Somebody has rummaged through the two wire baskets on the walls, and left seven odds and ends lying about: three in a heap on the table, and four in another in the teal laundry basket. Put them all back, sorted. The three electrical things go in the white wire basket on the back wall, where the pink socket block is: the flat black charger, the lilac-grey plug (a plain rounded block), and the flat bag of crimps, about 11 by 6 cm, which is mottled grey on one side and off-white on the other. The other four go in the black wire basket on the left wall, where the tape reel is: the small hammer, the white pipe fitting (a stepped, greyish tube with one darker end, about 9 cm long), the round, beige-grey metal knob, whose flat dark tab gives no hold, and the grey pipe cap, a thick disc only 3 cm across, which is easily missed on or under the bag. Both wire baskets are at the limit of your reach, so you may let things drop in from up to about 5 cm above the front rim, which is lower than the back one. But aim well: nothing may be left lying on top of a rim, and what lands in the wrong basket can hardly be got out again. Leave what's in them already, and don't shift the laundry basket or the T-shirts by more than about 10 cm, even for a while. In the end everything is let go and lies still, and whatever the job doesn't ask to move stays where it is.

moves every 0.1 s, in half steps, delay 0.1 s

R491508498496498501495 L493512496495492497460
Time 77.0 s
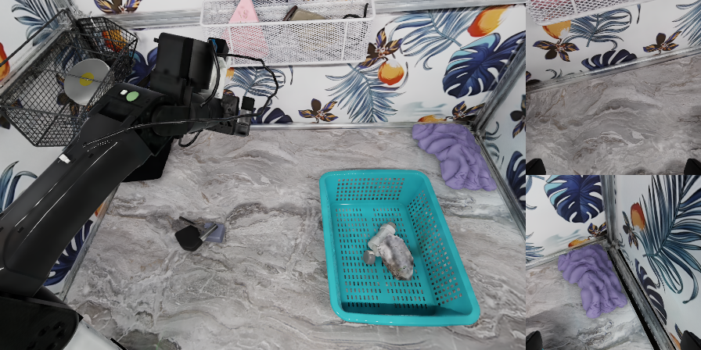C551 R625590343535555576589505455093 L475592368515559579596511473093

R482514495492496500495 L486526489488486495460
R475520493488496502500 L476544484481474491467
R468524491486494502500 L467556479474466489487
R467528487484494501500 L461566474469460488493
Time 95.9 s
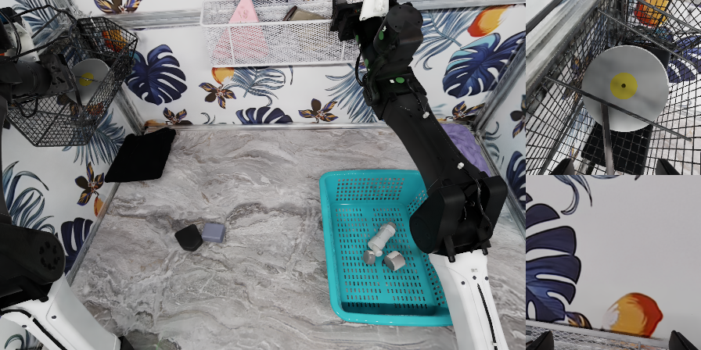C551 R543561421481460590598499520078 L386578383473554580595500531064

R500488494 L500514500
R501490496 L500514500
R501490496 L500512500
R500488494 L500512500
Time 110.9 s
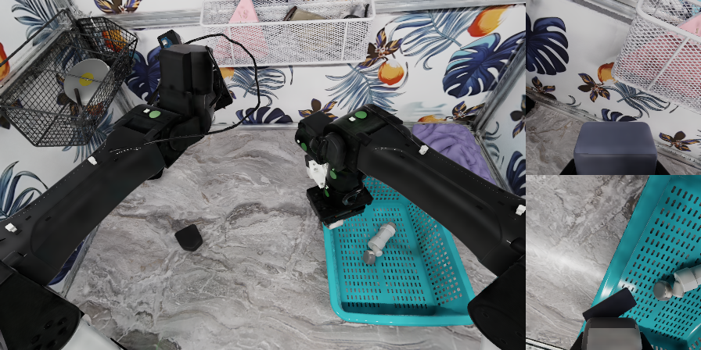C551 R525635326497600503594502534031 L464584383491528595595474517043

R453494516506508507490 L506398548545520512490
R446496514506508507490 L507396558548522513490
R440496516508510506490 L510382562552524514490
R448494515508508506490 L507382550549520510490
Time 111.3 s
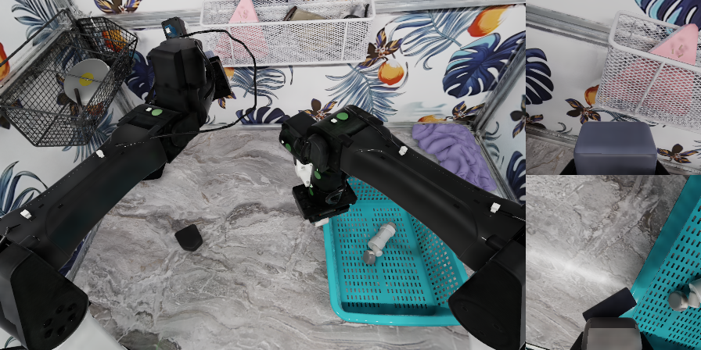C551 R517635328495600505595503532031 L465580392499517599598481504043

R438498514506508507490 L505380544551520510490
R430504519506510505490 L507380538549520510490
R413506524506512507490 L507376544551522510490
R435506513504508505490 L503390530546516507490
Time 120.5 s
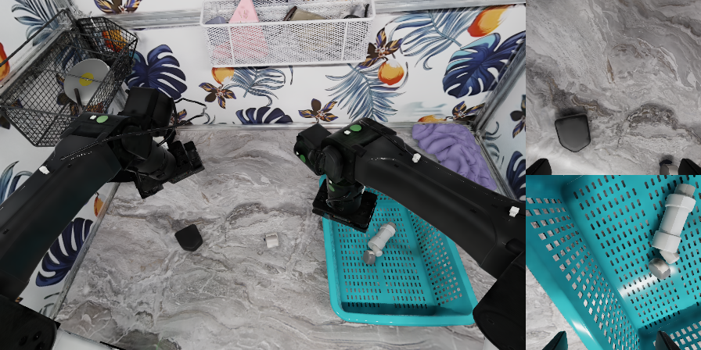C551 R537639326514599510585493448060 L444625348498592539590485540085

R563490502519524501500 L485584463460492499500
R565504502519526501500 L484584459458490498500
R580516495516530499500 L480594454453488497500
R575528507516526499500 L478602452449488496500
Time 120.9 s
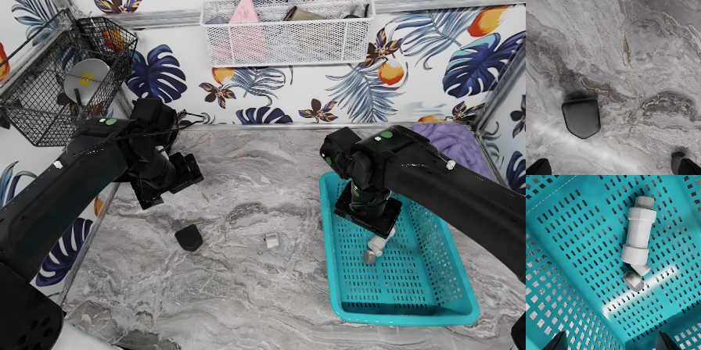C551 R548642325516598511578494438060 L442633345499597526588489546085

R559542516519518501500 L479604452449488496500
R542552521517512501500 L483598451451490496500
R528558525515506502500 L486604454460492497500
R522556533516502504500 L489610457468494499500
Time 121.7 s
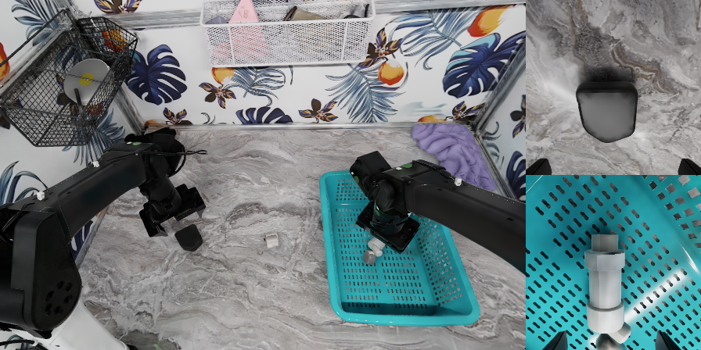C551 R558660328517597514571498430060 L439656337501600503585498552085

R511536516506498500500 L495572489490498501500
R512530513506498500500 L495564491490498501500
R510526512 L495558489490498501500
R511524507 L494554487488498502500
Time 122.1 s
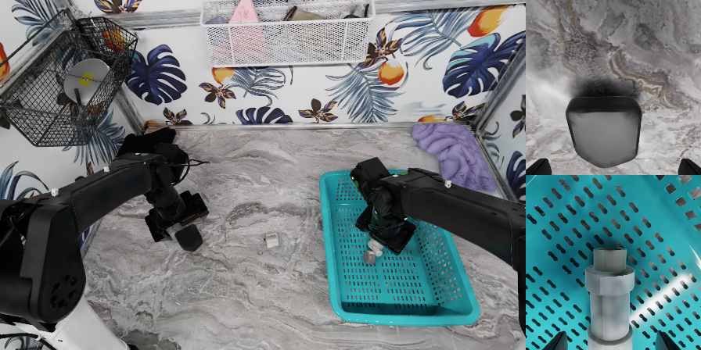C551 R559666330517597516571499430060 L439662338501600504585497552085

R508520506 L494552485486498502500
R510518505 L493550483486498502500
R509518503 L492550479486498502500
R509520503 L493550477486498502500
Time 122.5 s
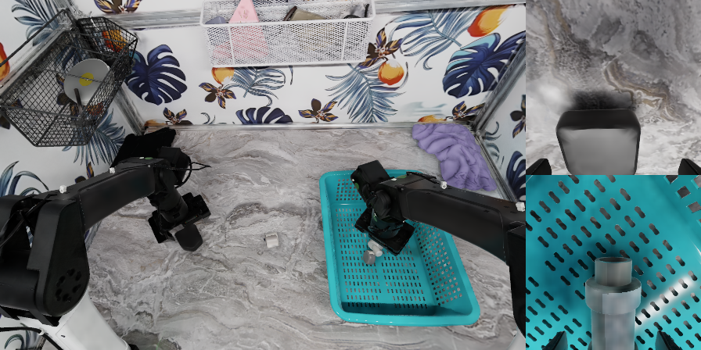C551 R559669331517597517572500430060 L439666339501600505585496552085

R509516502 L491546478486498502500
R508510500 L492540479486498502500
R508504498 L494534479484498503500
R508502498 L493532477484498503500
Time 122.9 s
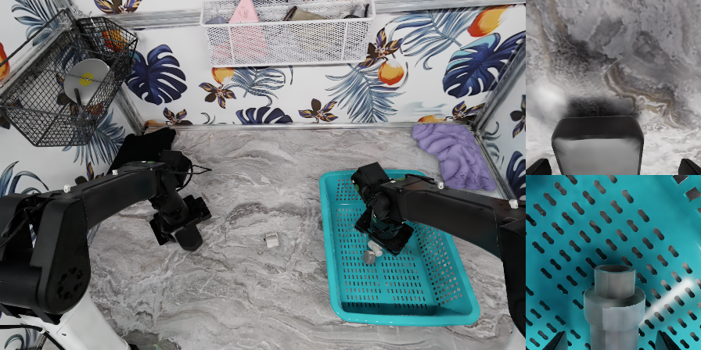C551 R560670331517597517572500430060 L439667339501600505585496552085

R507502496 L493532477484498503500
R507502496 L493530477484498503500
R505500496 L494526479486498502500
R502496501 L494514481490500501500
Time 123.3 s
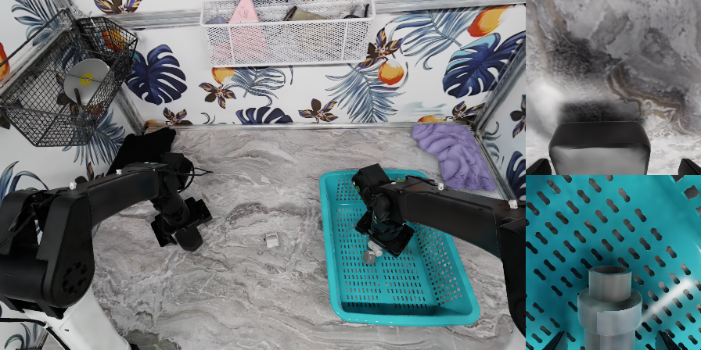C551 R560671330517597516572499430060 L439671338501600501585499553085

R501494504 L495506485494500502500
R501494502 L497502488
R501494502 L498500494
R500494500
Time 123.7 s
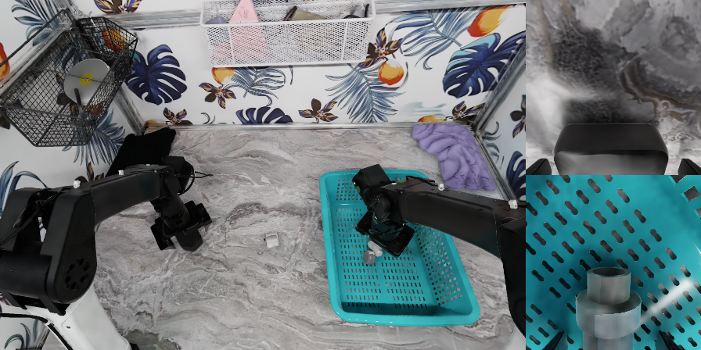C551 R560671330517597516572499431060 L438671336500600499585500553085

R501494502
R501494502
R501496502
hold
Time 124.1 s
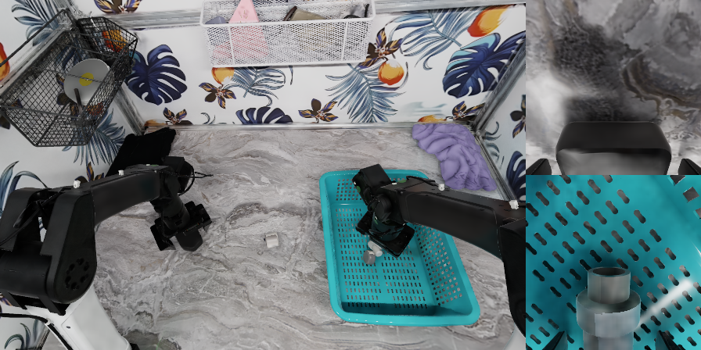C551 R560671331517597517572499431060 L438671336500600498585501553085

hold
hold
hold
R500500500500500500460 L501498502500500500460
R500500500500500500460 L501498502500500500460
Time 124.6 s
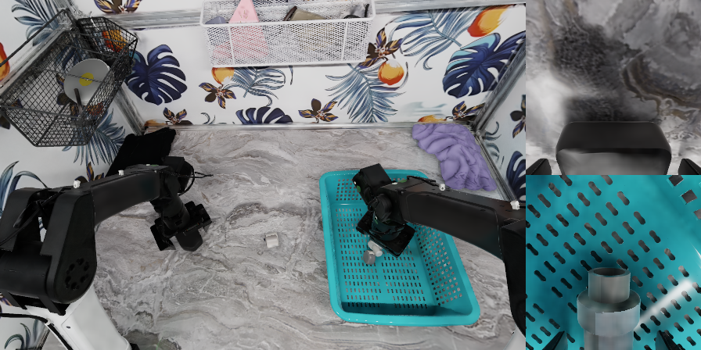C551 R560671331517597517572499431041 L438671336500600498585501553066

R500500500500500500460 L501498502500500500460
R500500500500500500464 L501498502500500500460
R500500500500500500464 L501498502500500500460
R500500500500500500464 L501498502502500499460
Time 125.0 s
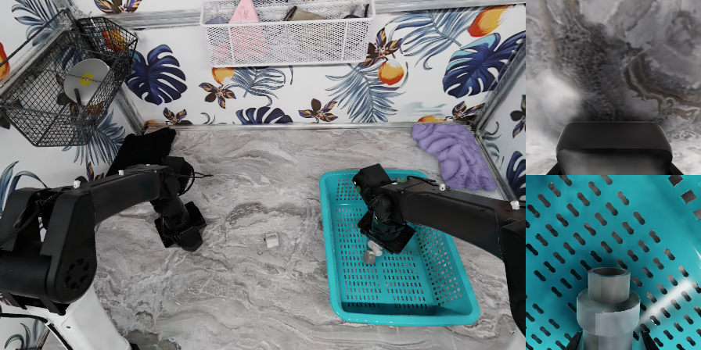C551 R560671331517597517572499431037 L438671335500600498585501553058

hold
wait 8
R497484497 L501470502
R494470493 L501440502
R492460494 L504412507504502501490
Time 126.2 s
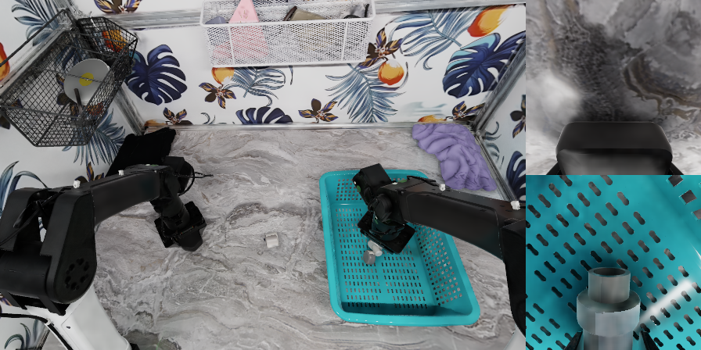C551 R560670330517597517572500431037 L438670335500600498585501553058

R490456495 L508392514511504501490
R489460499 L511404507511504501490
R486450496 L517408509520508503490
R483438492 L528408517527512507490
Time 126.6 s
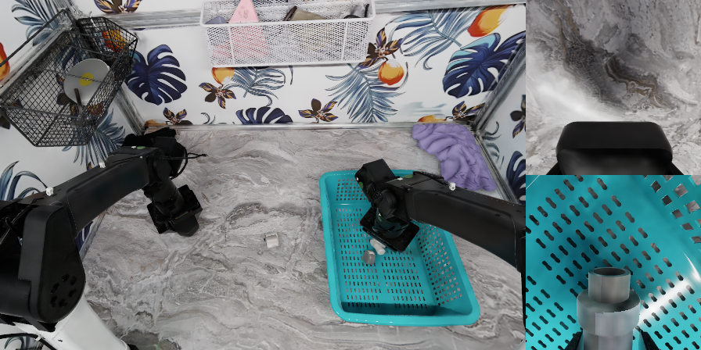C551 R560665329517597517572499431037 L439655340501600507585495553058

R481424491 L538398530538516508490
R481420491 L540390544548518507490
R484422488499496498490 L538388551552516507490
R487424483498494499490 L537388556554516507490
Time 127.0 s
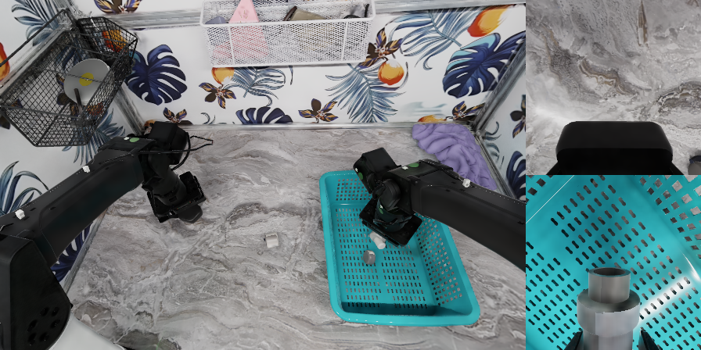C551 R558654329516597519573501432037 L445641343500597525589489544058

R489424483497490497490 L540384565557516508490
R487422483498488499490 L541380569559516508490
R478432482498486499490 L539382568558516506490
R470442478495486497490 L536384564556514506490
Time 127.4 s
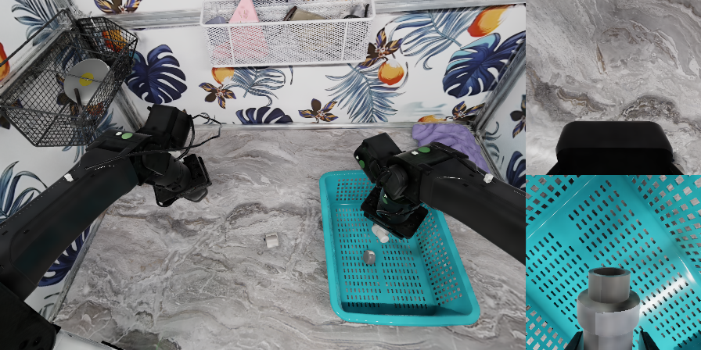C551 R556643328516597520575502434037 L451628350501589546593482532058

R470458478495486497490 L529400556549512504490
R469458480495486497490 L531396555549512504490
R470458482498488499490 L535392556553512503490
R471458486500488500490 L534394552551512502490
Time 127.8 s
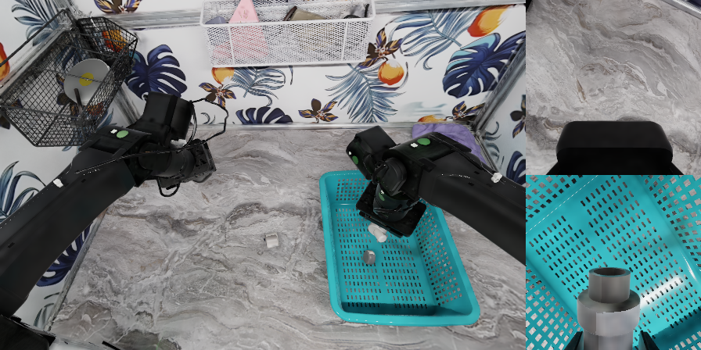C551 R552637325515597519580500439037 L455618355502580560595480523058

R461470482500488500490 L537384554552512501490
R454480478499488498490 L537376556556512500490
R455486482500490500490 L534382552552512499490
R451488483500492500490 L537376554554512499490
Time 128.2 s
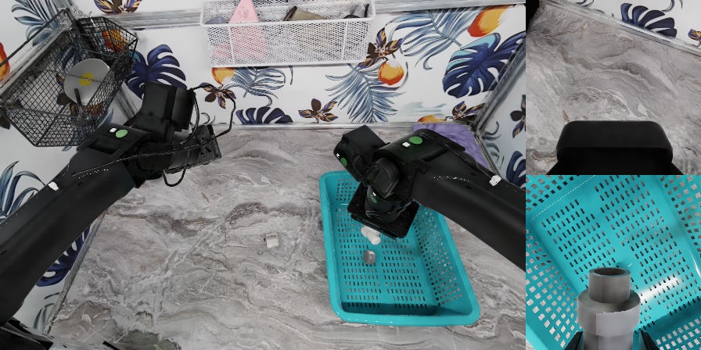C551 R545634322514597520584499446037 L460609361505568573597479513058

R452490485500496500490 L539370553556512500490
R452490487500496500490 L538376549554512499490
R448496488500496500490 L541376553556512498490
R448504486498496499490 L542374556558514499490
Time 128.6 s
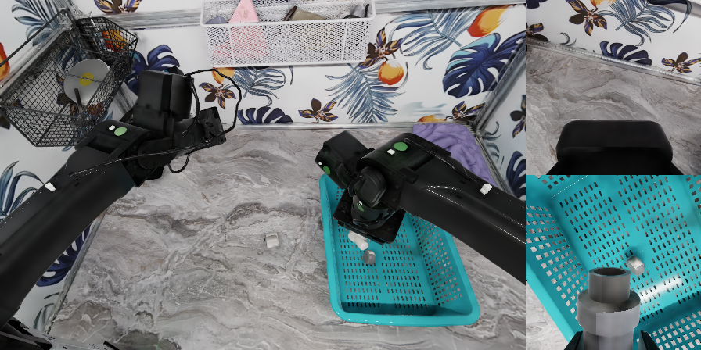C551 R539632319512597522587501450037 L464599366509555583598479503058

R453508489 L541382553554512499490
R450508486497496497490 L547382559556512498490
R448506486499496498490 L550386564556514498490
R452506487 L547400559549512498490
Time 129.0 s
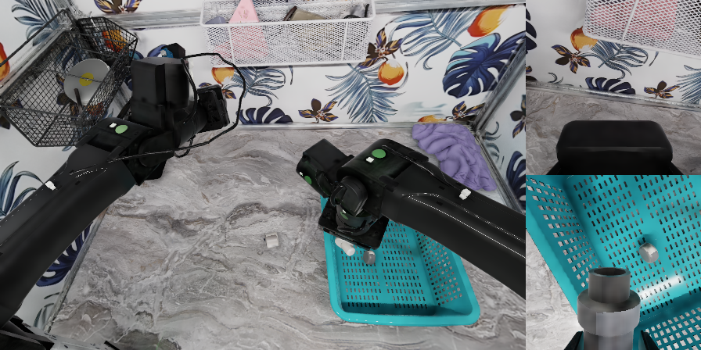C551 R532633316511597522589501454037 L468588373514539591598480493058

R448506488499496498490 L549396560552514499490
R447506489498496499490 L554390561556516498490
R451506490 L552392555553516497490
R450506486497496497490 L553394559555518496490
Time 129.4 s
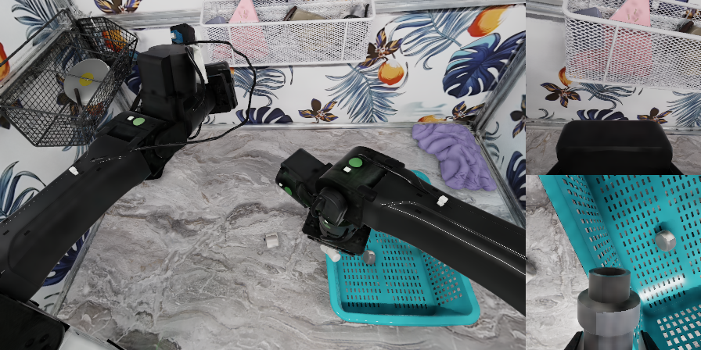C551 R524633314509597523591501458037 L473581382517524596598485486058

R449506482497494497490 L556392561557520496490
R452506485499496496490 L550396556553518497490
R440514480499492496490 L549400552553518497490
R429520477499490496490 L545400547553518497490
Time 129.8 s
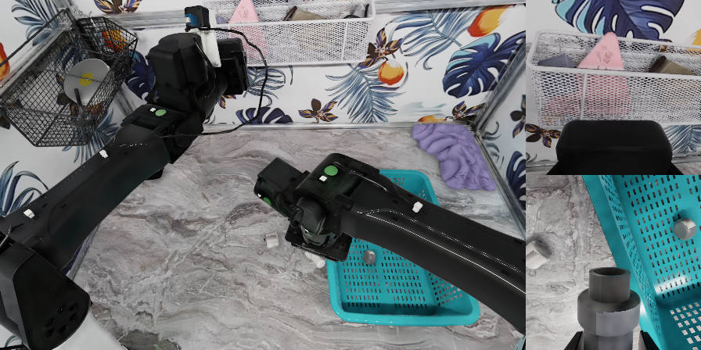C551 R517633312508597524592501462037 L480574391524509597597489477058

R415524473499488496490 L544396550555518496490
R435520480499492496490 L533412534544514495490
R450538486499492498490 L531418535545512497490
R457558490499490498490 L534420538547514496490
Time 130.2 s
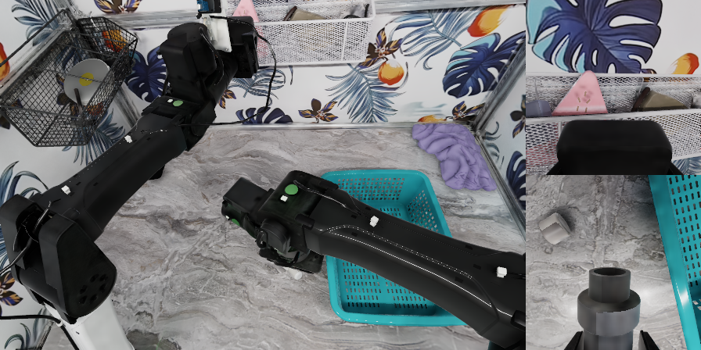C551 R506636307507597524595500470037 L485568398530495595595493470058

R449578490499486498490 L539414547551516497490
R456568492499488496490 L529434533541512498490
R461576495499486496490 L528448529535510498490
R471582500499486498490 L529452529530510495490
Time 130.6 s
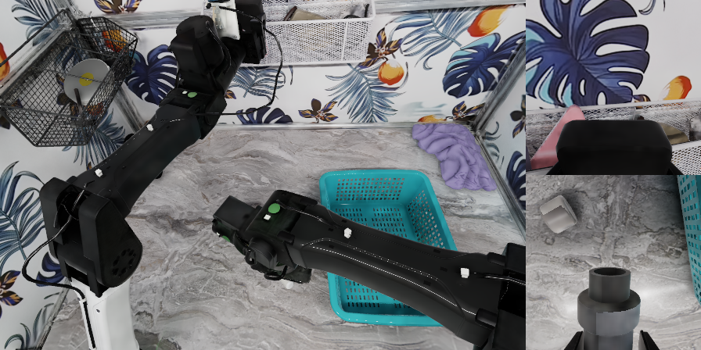C551 R501644306506597524597500474037 L490564406534483593594497465058

R477598501499484498490 L532448538531510493490
R477580501499486498490 L524460526525508495490
R475574501500486500490 L522478525522506496490
R471564502501488502490 L519482523520506496490
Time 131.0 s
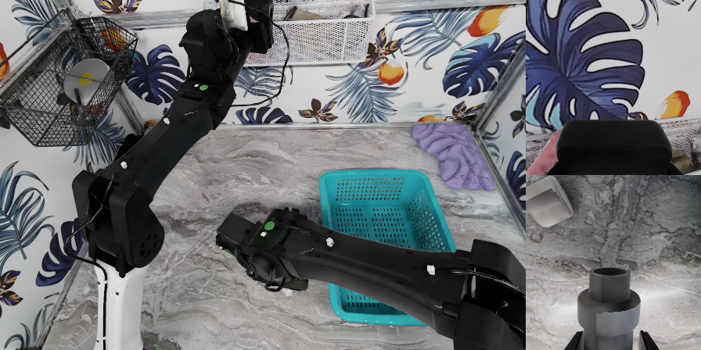C551 R501655306506597524598499479037 L494562412536476590593498463058

R477566499500488500490 L519478523520506496490
R480556497498490499490 L517482514518506497490
R484550494498492499490 L514488512514506498490
R486544494498494499490 L514488512514504498490
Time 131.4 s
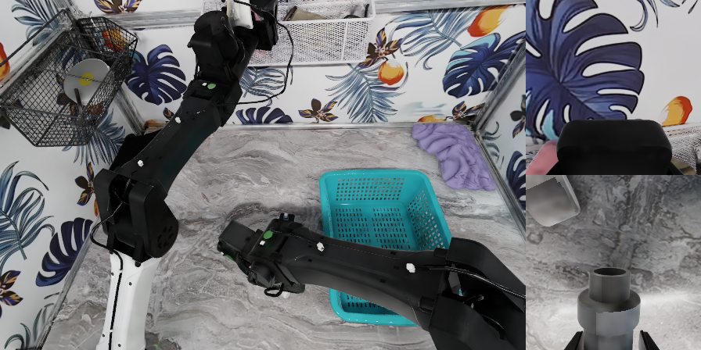C551 R499661307505597525598500482037 L496561416536471589592498462058

R488544493 L514486512514504498490
R491544492 L512494511510504499490
R491544490 L512500511508504500490
R493542490 L511500509509504502490
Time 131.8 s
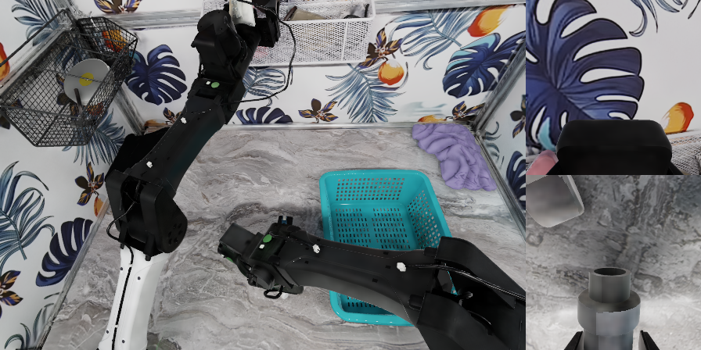C551 R499665307504597525598501483037 L497560418536468588592498462058

R493542490 L512498507508504500490
R493542490 L512500507508504500490
R493538490 L509498503508504500490
R493532490 L509498502506504500490
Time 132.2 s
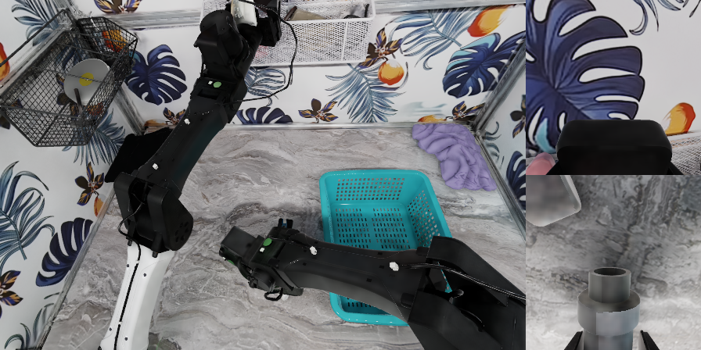C551 R499667307504597526598501483037 L497560419536467588592498462058

R495526489 L508498500506504500490
R495524489 L508496500508504500490
R497526488497496497490 L508494498508504500490
R497522490 L508496498508504500490
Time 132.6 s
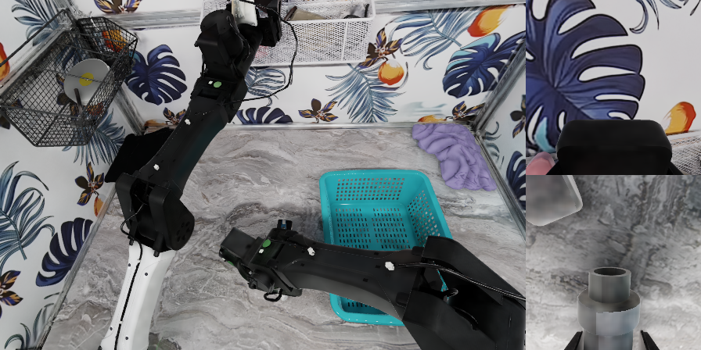C551 R498669307504597525599500483037 L497561419536468588592498462058

R498514492 L506496498508504500490
R497504497 L505492496508504500490
L501490498506502500490
L499488496
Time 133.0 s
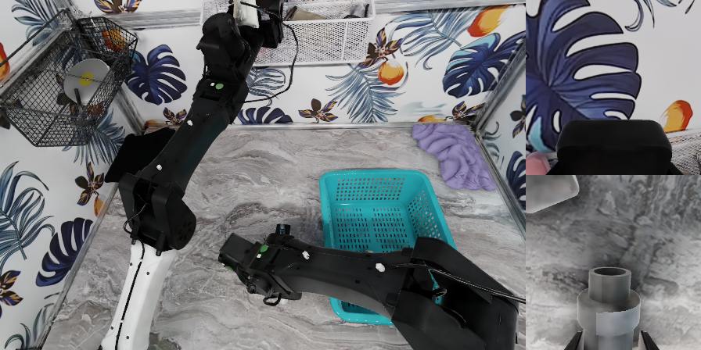C551 R498671306505597525599499484037 L499562420538467586592500460058

L496488495
L497492497
L498496499
hold
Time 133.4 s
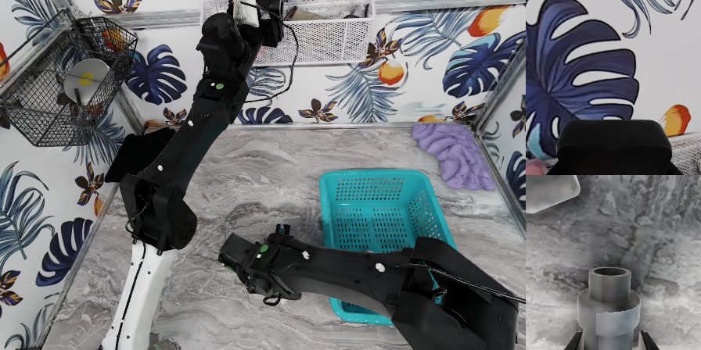C551 R498671306505597525599499484037 L499560419538465586591500460058

hold
R500498500498500501522 L498500501498500501522
R500498500498500501522 L498500501498500501522
R500498500500500500520 L498500501498500501519
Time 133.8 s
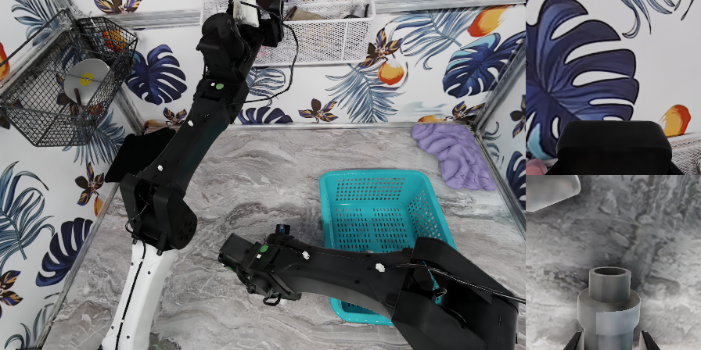C551 R498671306504597524599499484057 L499560419538465586592500460078

hold
hold
hold
hold
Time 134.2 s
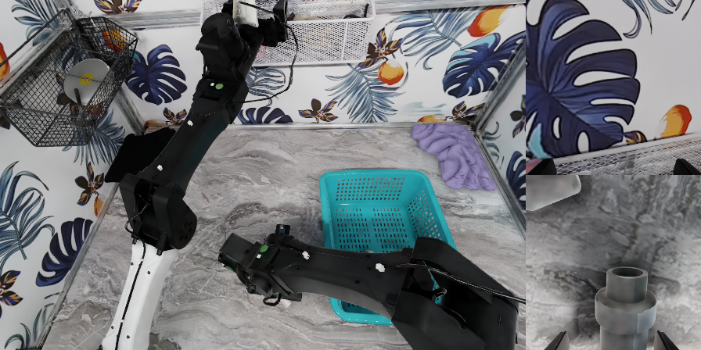C551 R498671306504597524599499484058 L498560419538465586592500460078

hold
R498470494 L495476485503500497500
R496442487 L490454472507500496500
R495414485498500501500 L486454460503496497500
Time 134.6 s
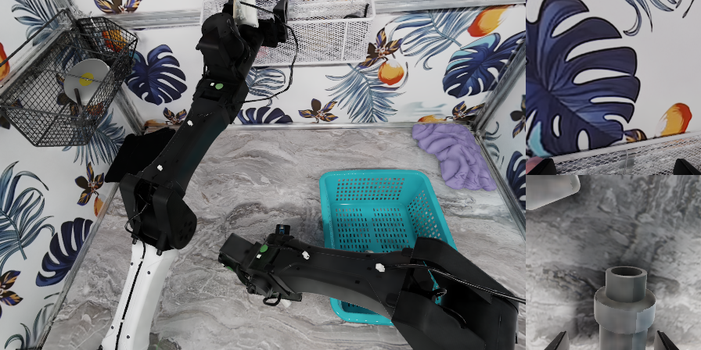C551 R498670305506597524599498485058 L498561420538467586592500460078

R494390485499498502500 L485446448503494497500
R500386485497500503500 L483446444503492497500
R509388483494498502500 L482454439501486498500
R517396480489496499500 L484472438498482499500
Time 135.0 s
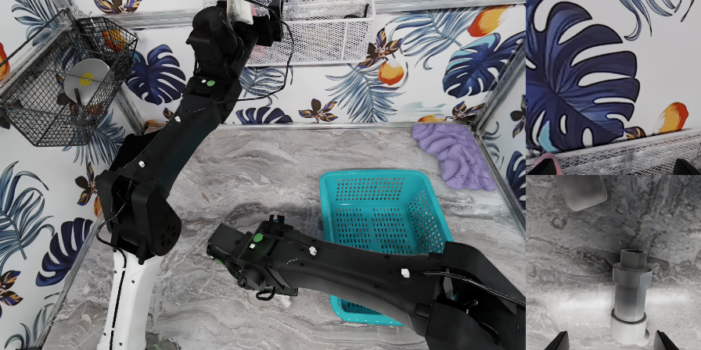C551 R495655305503597524599501487058 L495556413536469588592500462078

R519396480489494497500 L491488434492482502500
R518424482491496497500 L495486449496486501500
R541432490489494497500 L492496446492484500500
R564436498486492496500 L487510443484482503500
